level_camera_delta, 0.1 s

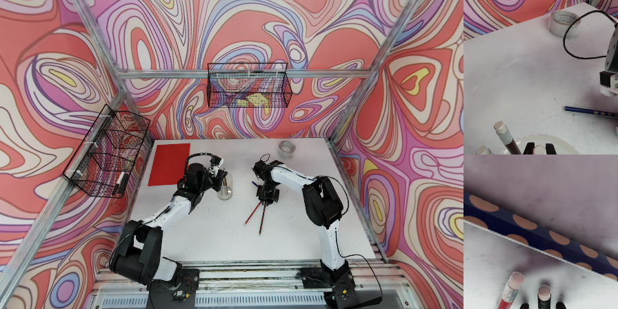R 160 889 397, -4 98 -20, 96 -1 -28, 17. L -38 729 472, 64 39 66, 75 -12 -65, 6. Camera 904, -1 78 62, 100 1 0

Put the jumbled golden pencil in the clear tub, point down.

R500500500500500500499 L500510498498499501494
